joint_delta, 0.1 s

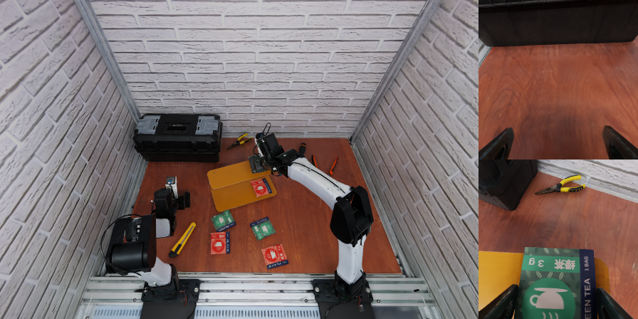R joints 35 114 101 -38 10 11, 458 -30 177, 60 20 -77, 33 -94 1, 77. L joints 8 90 22 38 2 6, 374 346 58, 86 8 -51, 5 -100 -7, 89. Camera -115 62 931, 61 0 -79, 0 -100 0

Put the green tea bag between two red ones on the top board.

R501497481519497500495
